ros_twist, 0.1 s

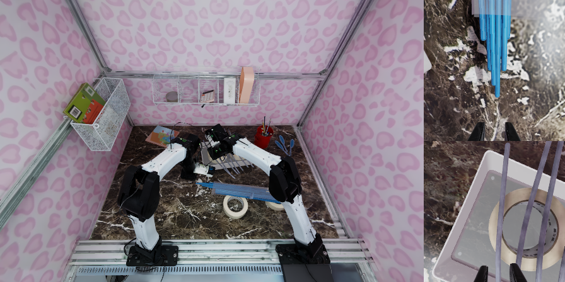R 450 49 108, 42 26 -87, 53 -85 0, 19. L 309 150 100, -3 -14 -99, -99 15 1, 19. Camera -104 70 871, 64 -1 -77, -1 -100 0

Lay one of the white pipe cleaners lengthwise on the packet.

right_twist: {linear: {x: -0.014, y: -0.011, z: -0.105}, angular: {x: -0.04, y: 0.05, z: 0.00}}
right_gripper: {position: 0.019}
left_twist: {linear: {x: 0.000, y: 0.000, z: 0.000}, angular: {x: 0.00, y: 0.00, z: 0.00}}
left_gripper: {position: 0.018}
